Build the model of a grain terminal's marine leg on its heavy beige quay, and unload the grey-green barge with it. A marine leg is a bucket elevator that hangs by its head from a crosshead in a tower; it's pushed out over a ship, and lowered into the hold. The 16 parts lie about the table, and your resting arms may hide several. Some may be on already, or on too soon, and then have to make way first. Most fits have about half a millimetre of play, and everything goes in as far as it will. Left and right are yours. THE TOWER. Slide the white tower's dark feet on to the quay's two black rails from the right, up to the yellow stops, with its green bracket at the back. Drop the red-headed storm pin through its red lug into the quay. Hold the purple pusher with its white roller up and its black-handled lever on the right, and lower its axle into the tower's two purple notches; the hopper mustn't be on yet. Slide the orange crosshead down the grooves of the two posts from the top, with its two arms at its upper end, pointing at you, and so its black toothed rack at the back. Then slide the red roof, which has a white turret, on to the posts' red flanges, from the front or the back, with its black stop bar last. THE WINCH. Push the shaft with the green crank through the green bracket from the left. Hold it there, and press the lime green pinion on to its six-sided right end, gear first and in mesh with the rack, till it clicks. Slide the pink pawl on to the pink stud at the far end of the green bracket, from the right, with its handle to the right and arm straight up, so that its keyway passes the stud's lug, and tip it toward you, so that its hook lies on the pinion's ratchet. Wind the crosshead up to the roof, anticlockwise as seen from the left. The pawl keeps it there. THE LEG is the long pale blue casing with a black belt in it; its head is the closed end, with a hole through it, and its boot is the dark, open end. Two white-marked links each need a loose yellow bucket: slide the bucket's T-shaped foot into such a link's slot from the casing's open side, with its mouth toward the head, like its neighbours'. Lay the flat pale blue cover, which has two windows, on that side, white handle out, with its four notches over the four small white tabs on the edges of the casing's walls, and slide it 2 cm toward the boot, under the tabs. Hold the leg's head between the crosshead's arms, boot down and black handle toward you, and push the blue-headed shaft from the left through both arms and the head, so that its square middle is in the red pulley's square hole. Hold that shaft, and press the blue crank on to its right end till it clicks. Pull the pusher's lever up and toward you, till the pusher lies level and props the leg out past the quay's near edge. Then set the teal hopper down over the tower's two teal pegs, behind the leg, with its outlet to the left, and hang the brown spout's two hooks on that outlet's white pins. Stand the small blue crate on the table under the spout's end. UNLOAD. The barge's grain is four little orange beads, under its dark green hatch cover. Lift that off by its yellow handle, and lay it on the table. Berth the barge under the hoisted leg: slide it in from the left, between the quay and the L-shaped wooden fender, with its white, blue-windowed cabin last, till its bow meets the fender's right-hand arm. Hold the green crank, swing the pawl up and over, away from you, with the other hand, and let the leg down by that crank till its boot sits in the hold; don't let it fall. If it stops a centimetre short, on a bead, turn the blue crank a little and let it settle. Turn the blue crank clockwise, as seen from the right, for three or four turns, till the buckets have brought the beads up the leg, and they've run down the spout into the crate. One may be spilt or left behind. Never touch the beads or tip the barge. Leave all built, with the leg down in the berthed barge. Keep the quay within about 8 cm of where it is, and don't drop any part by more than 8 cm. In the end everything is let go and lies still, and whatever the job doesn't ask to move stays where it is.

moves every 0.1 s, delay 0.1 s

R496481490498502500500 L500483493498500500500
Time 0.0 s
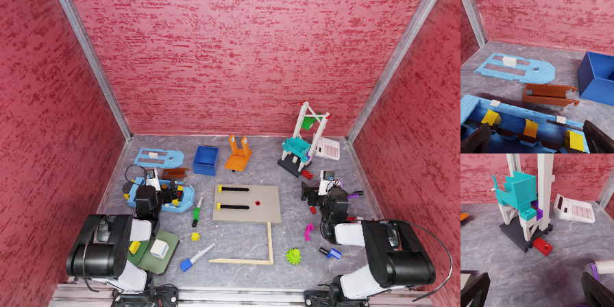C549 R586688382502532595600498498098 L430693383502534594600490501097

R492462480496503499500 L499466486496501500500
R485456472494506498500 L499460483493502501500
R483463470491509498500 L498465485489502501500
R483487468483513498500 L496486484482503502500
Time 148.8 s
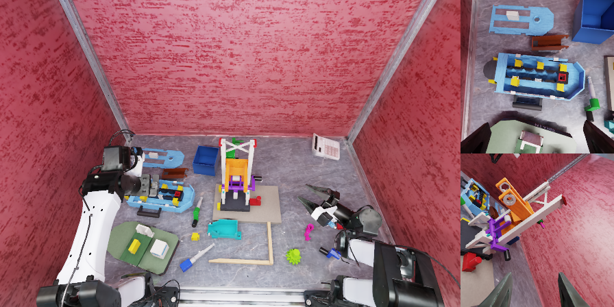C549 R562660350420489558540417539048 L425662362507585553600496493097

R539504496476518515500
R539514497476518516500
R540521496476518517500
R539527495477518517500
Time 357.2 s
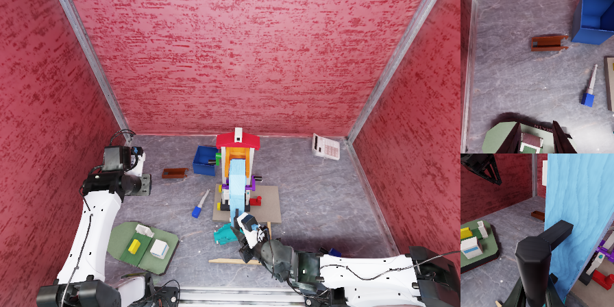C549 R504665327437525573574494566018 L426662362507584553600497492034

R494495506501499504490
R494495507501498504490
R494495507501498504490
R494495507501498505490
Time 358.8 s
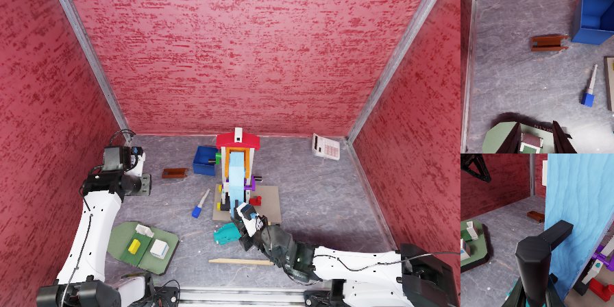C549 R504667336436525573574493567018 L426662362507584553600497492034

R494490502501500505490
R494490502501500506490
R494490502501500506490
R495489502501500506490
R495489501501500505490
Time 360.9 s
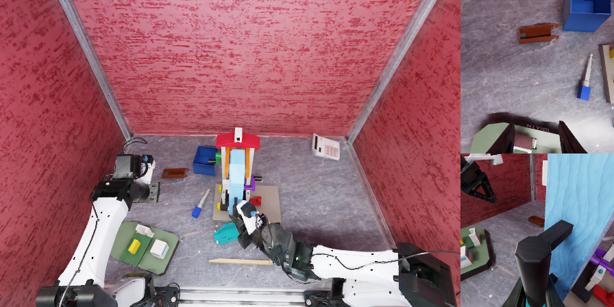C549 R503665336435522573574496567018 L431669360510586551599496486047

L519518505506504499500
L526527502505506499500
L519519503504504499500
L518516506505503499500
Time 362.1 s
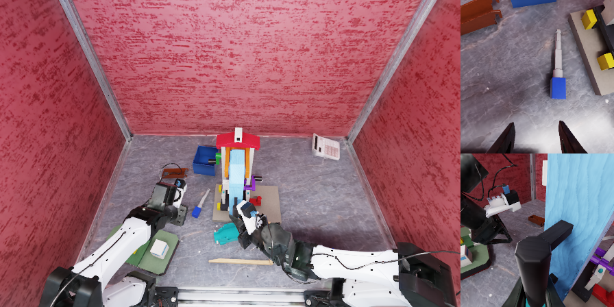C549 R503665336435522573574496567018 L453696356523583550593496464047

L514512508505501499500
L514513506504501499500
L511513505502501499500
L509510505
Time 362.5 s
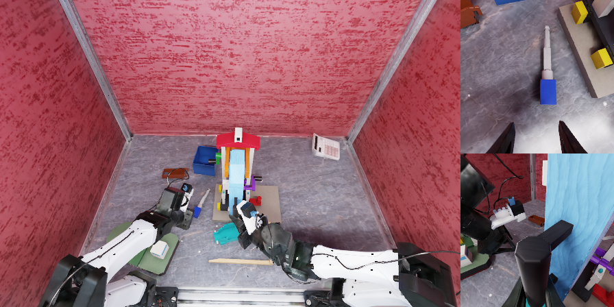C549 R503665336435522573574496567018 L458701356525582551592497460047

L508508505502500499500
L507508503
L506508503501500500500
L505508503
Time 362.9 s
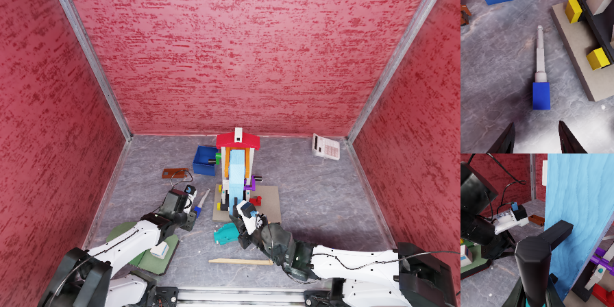C549 R503666336435522573574496567018 L461703356527581552591497459047

L505508502501500500500
L503507502
L502505502
L501503503
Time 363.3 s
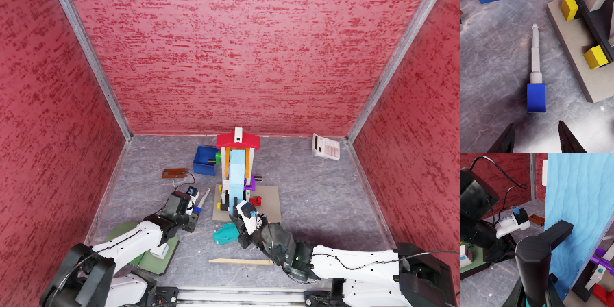C549 R503665336435522573574496567018 L462705356527581552590497457047

L500503502
L500503501
L499503501
L499503500
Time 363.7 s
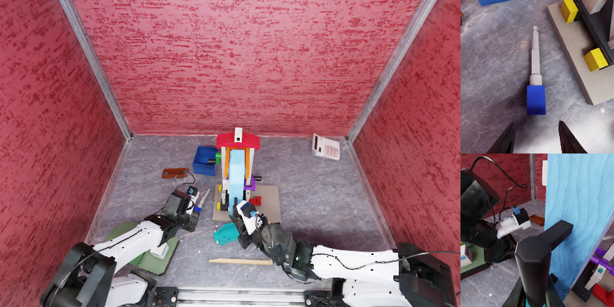C549 R503665336435522573574496567018 L462705356527580553591497458047

L499502500
hold
hold
hold
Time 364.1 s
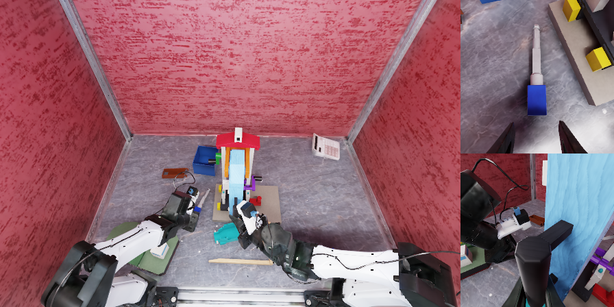C549 R503665336435522573574496568018 L462705357527581553591497458047

L502508506
L504514510
L504514510
L504507513
L505501516503500498500
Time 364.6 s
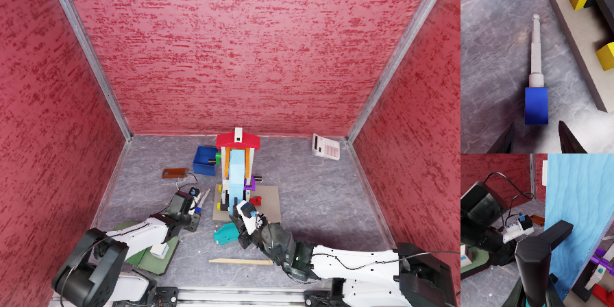C549 R503665336435522573574496568018 L463710358526583550591497458047

L506500517503500498500
L506497514503501498500
L506492513503501498500
L506489512504501498500
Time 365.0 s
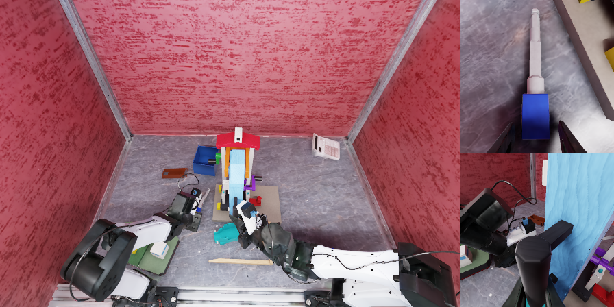C549 R503665336435522573574496568018 L463714359525583550591497458047

L505492512503500498500
L504496510503500498500
L504498509
L504499509503501498500
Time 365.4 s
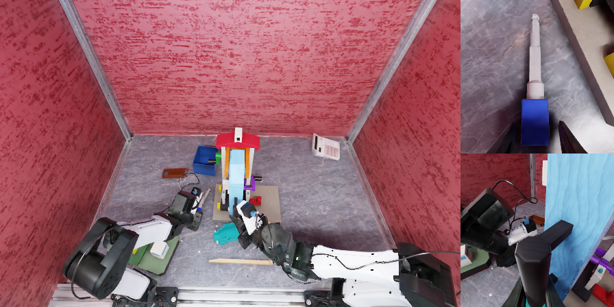C549 R503665336435522573574496568018 L464714360526582551591497458047

L503500508
L503503506
L502502505
L501500503
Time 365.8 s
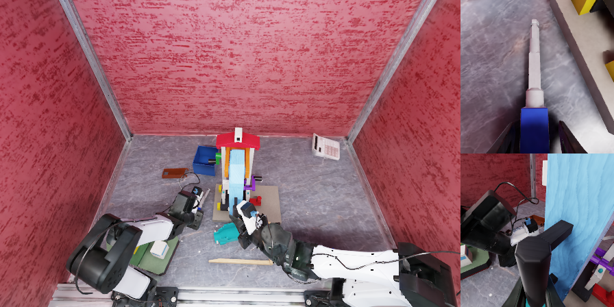C549 R503665336435522573574496568018 L465714362527581552591497458047

L500499502
hold
hold
hold
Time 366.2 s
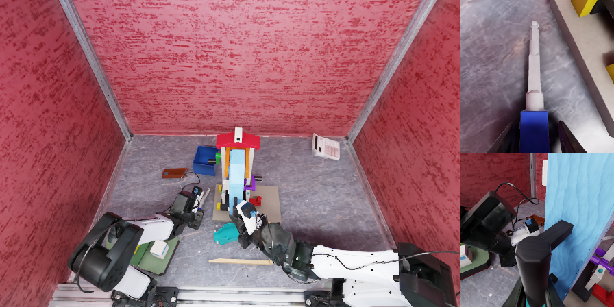C549 R503665336435522573574496568018 L465714363527580553591497458047

L499500500499500500460
L499500500499500500460
L499500500499500500474
L500500500500500500478
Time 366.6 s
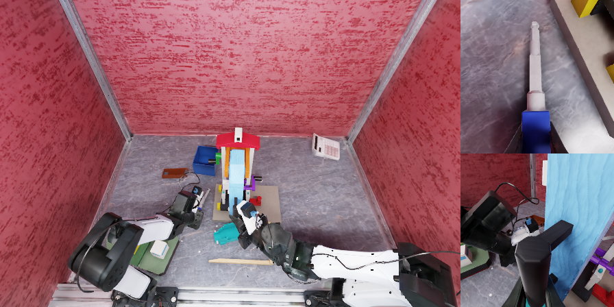C549 R503665336435522573574496568018 L465714363527580553591497458023

L500500500500500500478
L500500500500500501478
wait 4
L500485500
L500470500
L499460500504504503490
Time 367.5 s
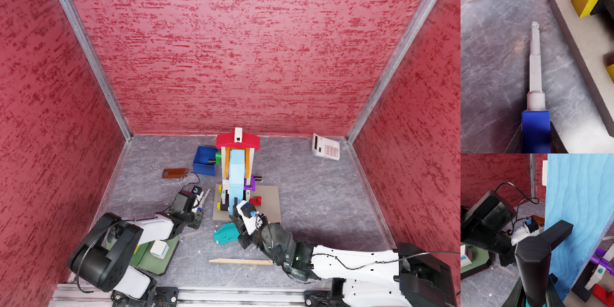C549 R503665336435522573574496568018 L465714362527581552591497458024

L499454503511507505490
L497457503516510508490
L495462503518512512490
L494463503520513513490
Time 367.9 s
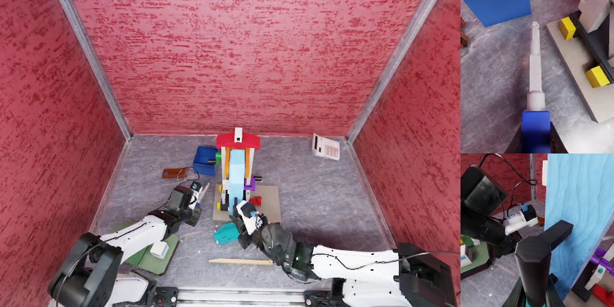C549 R503665336435522573574496568018 L464701363527577558588504453024

L493465501521514514490
L494466500521515515490
L495465502522515515490
L496463504523515515490
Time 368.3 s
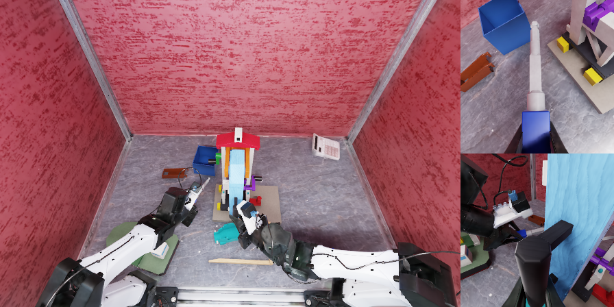C549 R503665336435522573574496568018 L462691362527569567579525444024

L496462504524515514490
L496460505525516513490
L496457506526515513490
L497456506526516512490
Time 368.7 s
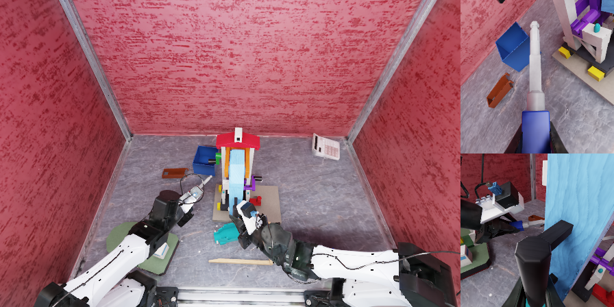C549 R503665336435522573574496568018 L460682362528559576565547440024

L500456505526517512490
L501456504526518512490
L502455503526518512490
L504454502527519512490
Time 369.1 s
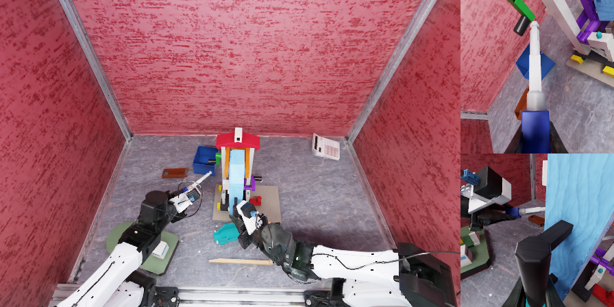C549 R503665336435522573574496568018 L458672363532547582549566443024

L504454502527519512490
L505454501527519512490
L506453500528520513490
L507451499528520513490
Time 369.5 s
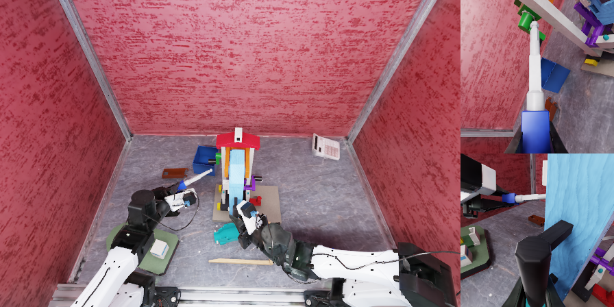C549 R503665336435522573574496568018 L457664363539537585534580450024

L507448498529520513490
L507444498530521513490
L507440498531521513490
L507440498531521512490
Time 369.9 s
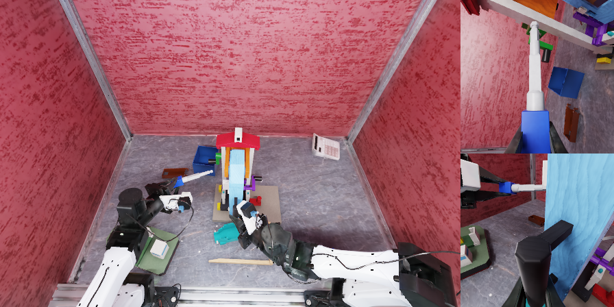C549 R503665336435522573574496568018 L456656364549525583514592464024

L508443496529520512490
L509451495525517510490
L509457494522515509490
L509465494518512507490
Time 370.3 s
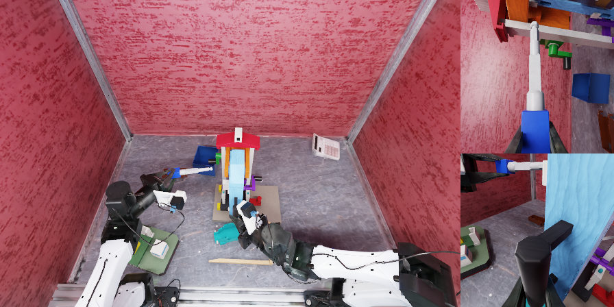C549 R503665336435522573574496568018 L456646364558515580502598480024

L507469495516509505490
L511473495513507504490
L512476496511505503490
L512478497510504502490
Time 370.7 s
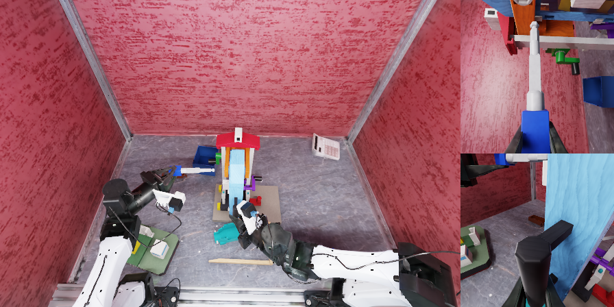C549 R503665336435522573574496568018 L458642363564510576495599490024

L512479497508503501490
L511481498507501500490
L510482499507500500490
L510482499507500500490
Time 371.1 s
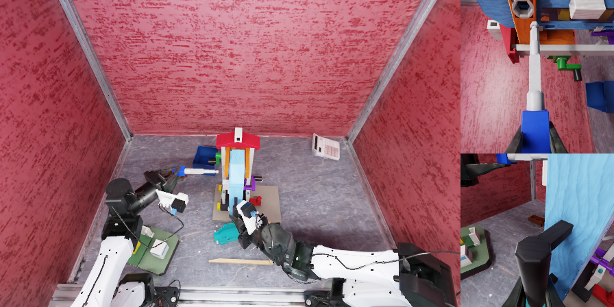C549 R503665336435522573574496568018 L461641363567510574494600493024

L508482499507500500490
L505482499506500499490
L503482499506499499490
L502482499506499499490
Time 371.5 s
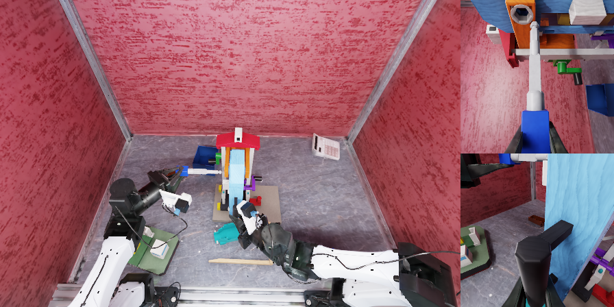C549 R503665336435522573574496568018 L463641363567510574493600493024

L502482499506500499490
L502482498506500499490
L502482498506501499490
L502483498506501499490
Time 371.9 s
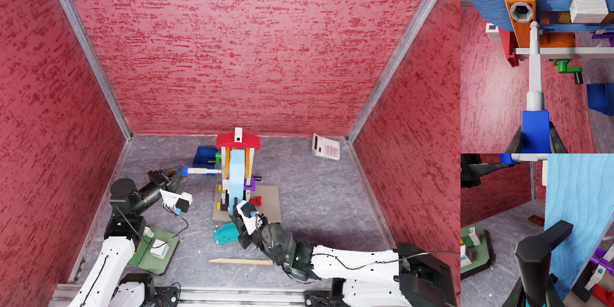C549 R503665336435522573574496568018 L463641363566510574493600493024

L501485498505501499490
L501491498503500499490
L501496499
hold
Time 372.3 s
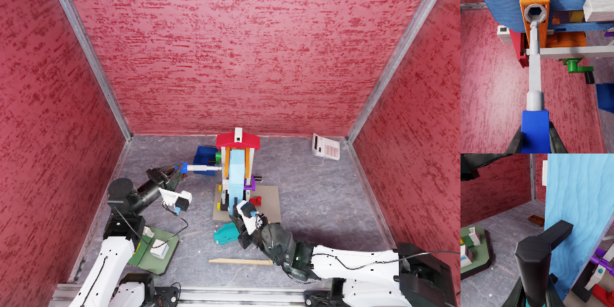C549 R503665336435522573574496568018 L463637362566505575493600499024

hold
L499502501
L499502501
L499502501
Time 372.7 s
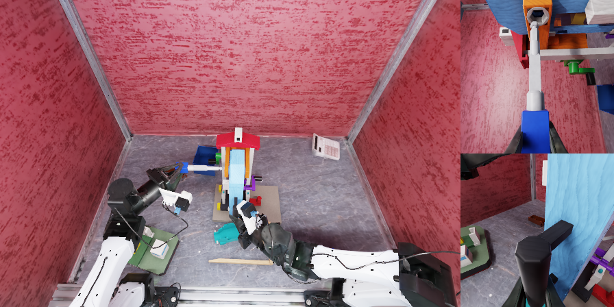C549 R503665336435522573574496568018 L464637362567505574494600499024

L499502501
L499502501
hold
L500502500
hold
L503502500
L506502501499502501490
L506503501
L504502501
L503501500
L502500499
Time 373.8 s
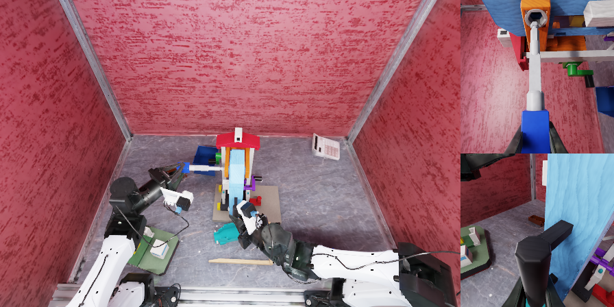C549 R503665336435522573574496568018 L465637363568506574494600498024

L502501499
hold
hold
hold
hold
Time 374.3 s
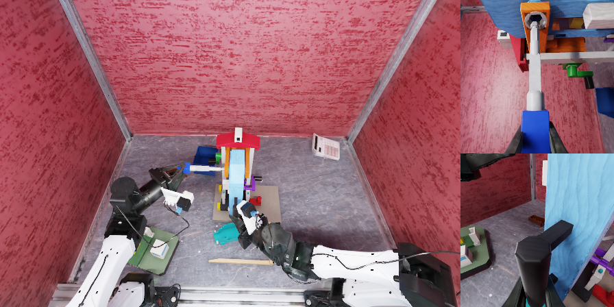C549 R503665336435522573574496568018 L465637362568506573494600498024

hold
hold
hold
hold
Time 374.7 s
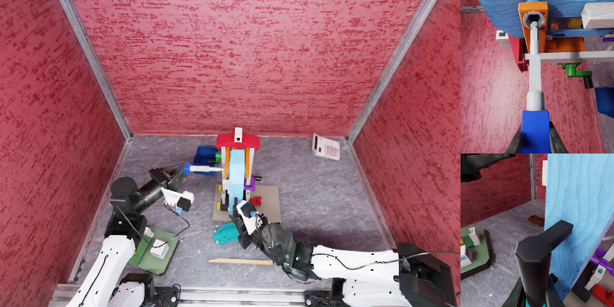C549 R503665336435522573574496568018 L465637362568506573493600498024

L501499500
L502499500
L502499499
L502499500
L502499500
L502499500
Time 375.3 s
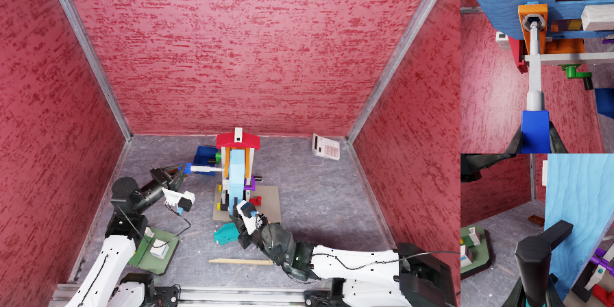C549 R503665336435522573574496568018 L466638362568506573493600498024

hold
hold
hold
hold
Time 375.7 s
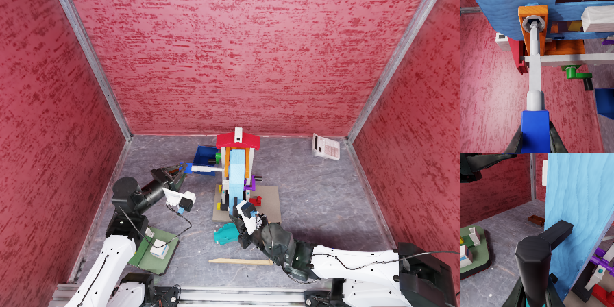C549 R503665336435522573574496568018 L467637362568506573493600498024

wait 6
L501500499
L502500499
L504500500
L504501500
L505501501
L506501501
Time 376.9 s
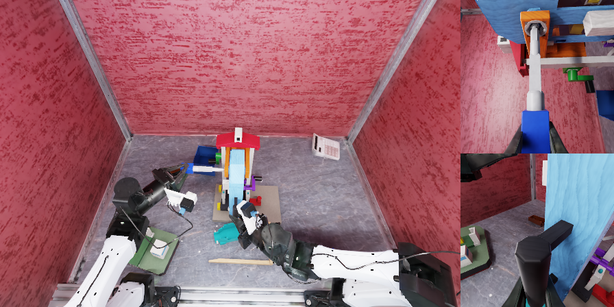C549 R503665336435522573574496568018 L468637362568506573493600499024

L506501501
L507501501
L506501502
L506501502
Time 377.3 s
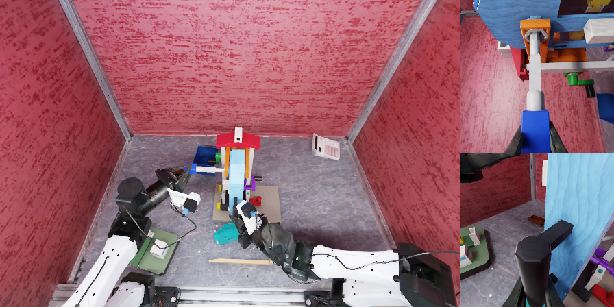C549 R503665336435522573574496568018 L471637361569506572493600499024

L506502503
L507502502
L506502502
L504502503
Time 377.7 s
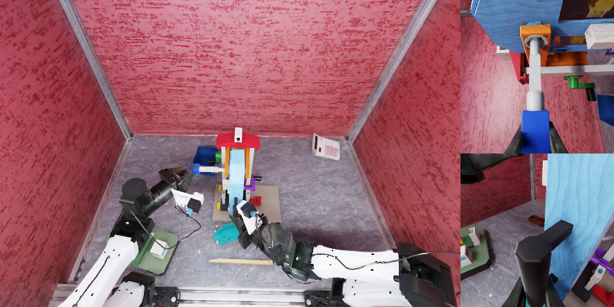C549 R503665336435522573574496567018 L473637361568506573493600498024

L501502503
L500501503
L501501502
L501501502
L500501502
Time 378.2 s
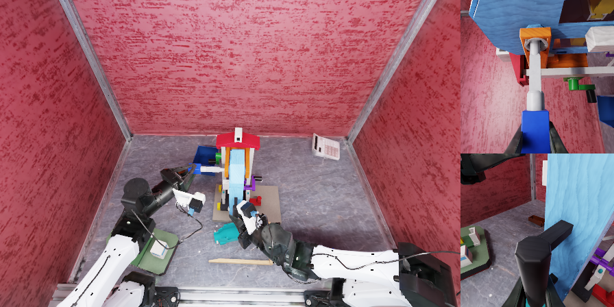C549 R503665336435522573574496567018 L474637362568506573493600498024

hold
L503501501
L506500500
L507500500
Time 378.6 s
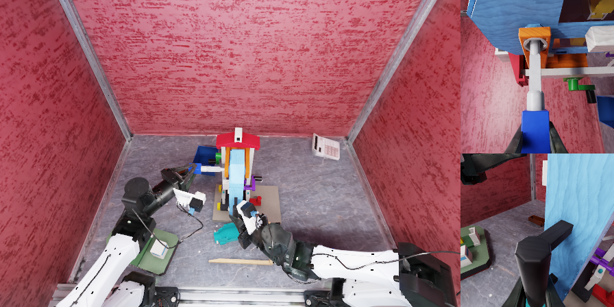C549 R503665336435522573574496567018 L474637362568506573493600498024

L507500500
L507500500
L507500500
L507500501
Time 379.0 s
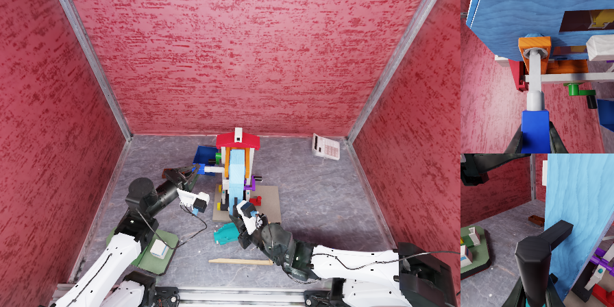C549 R503665336435522573574496567018 L477637361568506573493600498024

L507500501500499499490
L506500501
L507500500
L507500500
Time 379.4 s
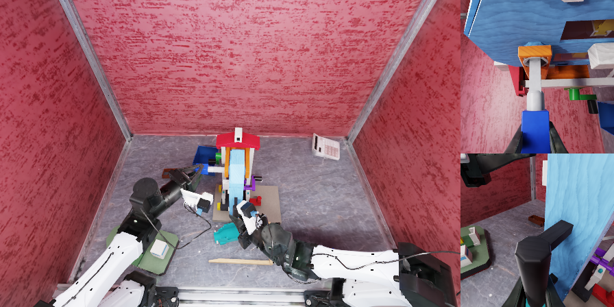C549 R503665336435522573574496567018 L480637361568506573493600498024

L506500500
L506500501
L507500501
L509500500
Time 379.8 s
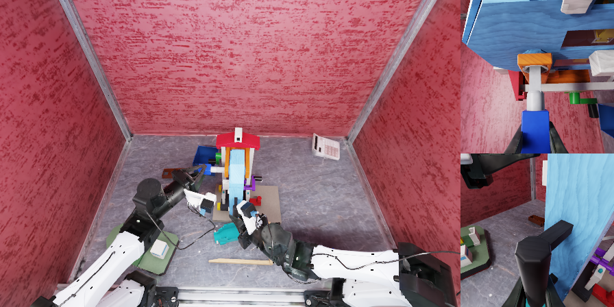C549 R503665336435522573574496567018 L482637361568506573493600498024

L508500499500501499490
L508500499
L508500499
L509500499
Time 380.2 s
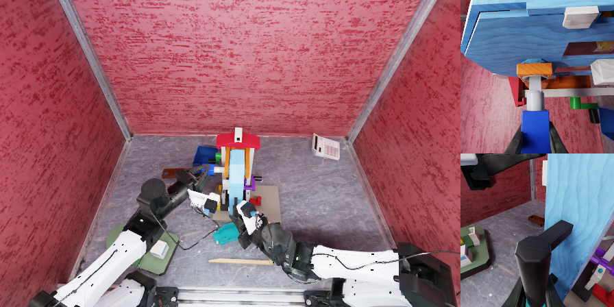C549 R503665336435522573574496567018 L484637361568506573493600498024

L509500499
L510500498500502500490
L510500498
L510500497
